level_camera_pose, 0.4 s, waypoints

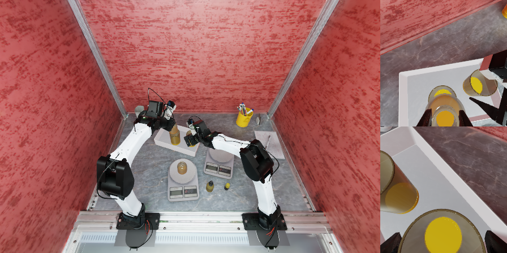R 10 784 584, -41 69 60, 83 0 56, 89. L -103 646 579, 37 68 63, 86 0 -50, 26. Camera 872, 0 76 65, 100 0 0
R503696396459569560583500556089 L474661395537568563586500450026

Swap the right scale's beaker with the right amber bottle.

R512680388460569561584500555089 L480662393537568563586500449012
